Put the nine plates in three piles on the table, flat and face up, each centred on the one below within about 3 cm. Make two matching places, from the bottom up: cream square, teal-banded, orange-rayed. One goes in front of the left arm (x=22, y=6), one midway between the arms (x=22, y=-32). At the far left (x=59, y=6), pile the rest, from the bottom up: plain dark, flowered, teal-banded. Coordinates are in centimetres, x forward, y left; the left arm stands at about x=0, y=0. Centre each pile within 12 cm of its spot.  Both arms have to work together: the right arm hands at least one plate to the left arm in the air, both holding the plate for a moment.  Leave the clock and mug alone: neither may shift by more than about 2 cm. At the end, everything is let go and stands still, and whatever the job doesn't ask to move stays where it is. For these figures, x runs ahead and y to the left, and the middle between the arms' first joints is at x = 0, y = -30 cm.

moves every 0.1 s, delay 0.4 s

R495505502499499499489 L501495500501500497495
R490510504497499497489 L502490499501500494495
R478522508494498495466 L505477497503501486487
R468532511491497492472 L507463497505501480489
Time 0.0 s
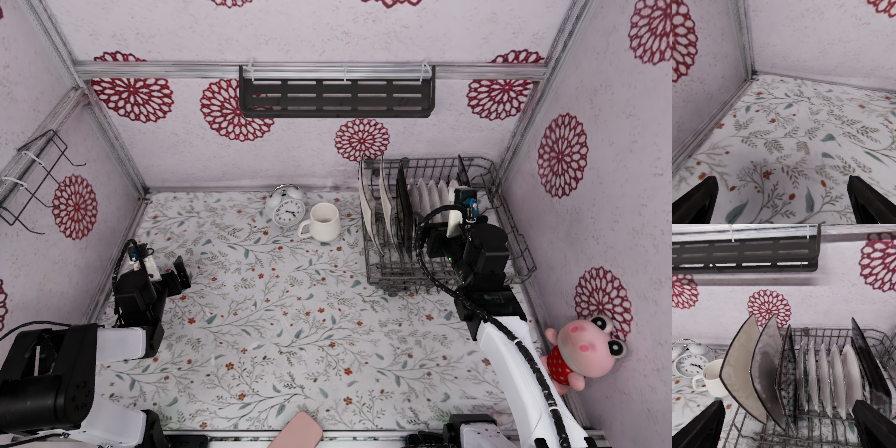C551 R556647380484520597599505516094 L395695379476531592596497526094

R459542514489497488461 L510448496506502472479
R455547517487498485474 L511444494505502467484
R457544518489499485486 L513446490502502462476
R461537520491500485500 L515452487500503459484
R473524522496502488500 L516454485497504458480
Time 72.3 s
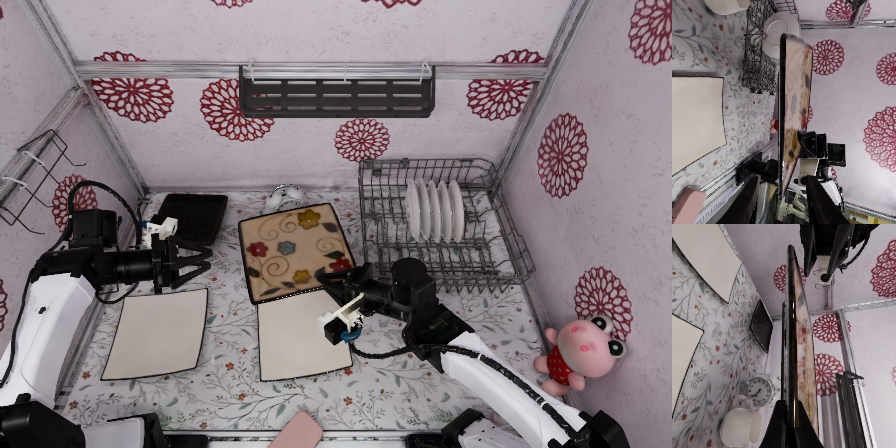C551 R496657346411520542491404527007 L444649352589531532529405512035

L529515517
L526512516
L521510513499496500500
L517509512499496500500
L509508509499496500500
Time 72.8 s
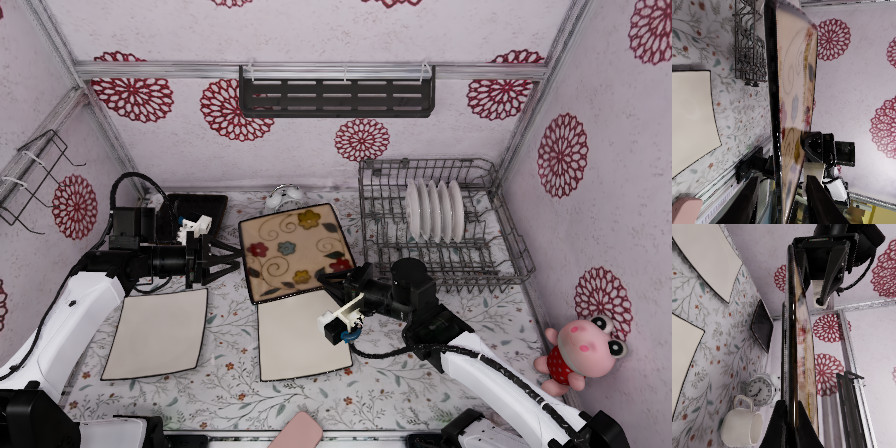C551 R496657346411521542491404528007 L457654355593531522529405509035

L503508506498496500500
L500507504498497500500
L500507502498498500500
L500508501498498500464
L500508500497498500464
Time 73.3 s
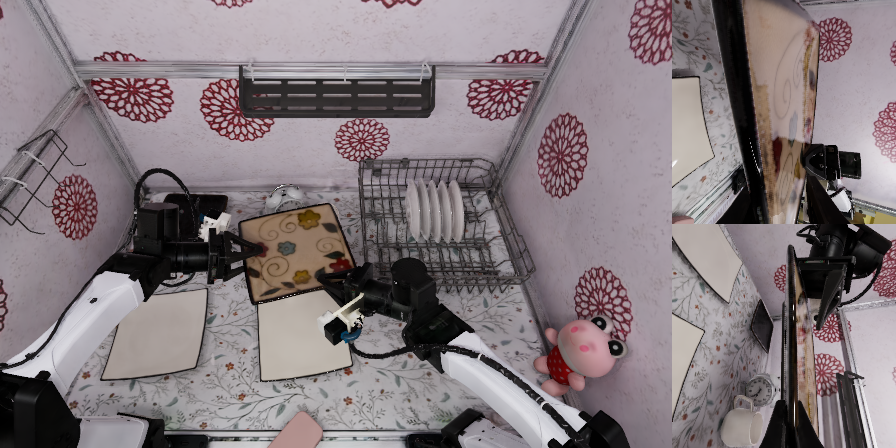C551 R496657346411521542491404528007 L465656358593530523529405508035

L500505500498499500485
L501501499499500500493
L501501499500500500493
L500501499500500500493
hold
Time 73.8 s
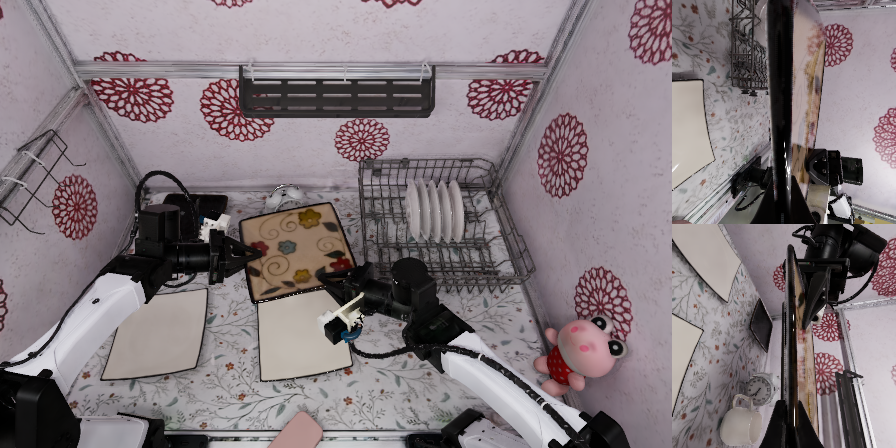C551 R496657346412520542491404527007 L465657359592531525529405510008

hold
hold
hold
R500501500500500500534
R500501500500500500534
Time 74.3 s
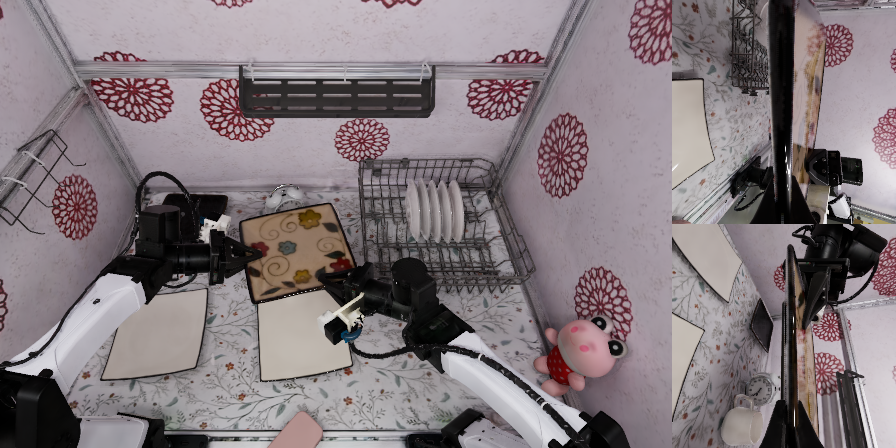C551 R496657346412521542491404528007 L465658359592530525528405511008

R500503499499500500523
R500510499496500498500 L500492502504501500493
R500509499496500498500 L501492502505501500493
R501509500496500498500 L501492502505501500493
R508508497496500498500 L501492502505501500493
R515506493496500498500 L501492502505501500493
R523504488496500498500 L500492502504501500493
R530503486496501498500 L499494502503500499493
R535507490494503498500 L499497501
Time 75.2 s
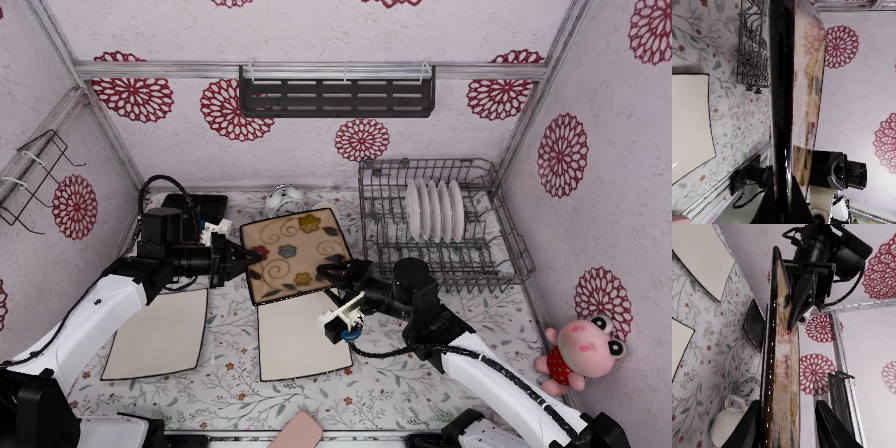C551 R496655346411517542493403524040 L465660358592532524529406515008

R537512495492504498500
R545518508485509499500 L493502505500497499493
R551523517478513501500 L488503508500495499493
R549537525465516503492 L475502514499490495493
R545541529457518507492 L465501521499486493493
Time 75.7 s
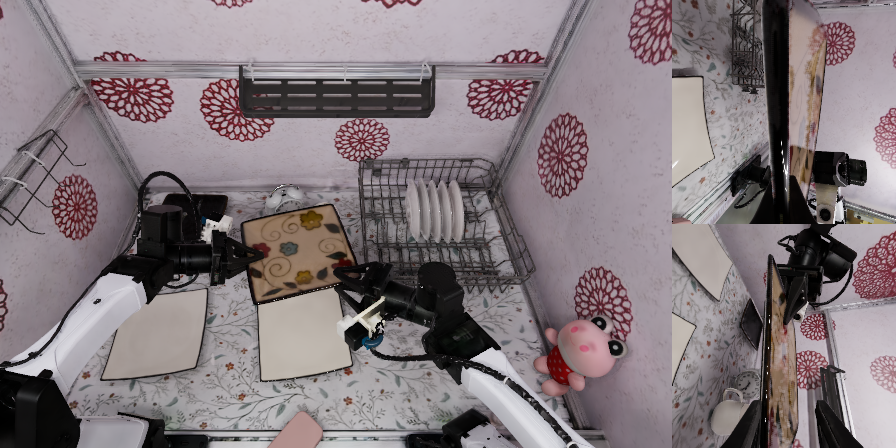C551 R505650342411514543495403522041 L466658359592531524529405512008

R539541533452519511492 L453501530499480491493
R536542536450521514500 L446497536501476490493
R533546538448523516495 L442495540503474489493
R533547538448525518500 L440495542504473489493
R534546538449527518495 L440495543505473489493
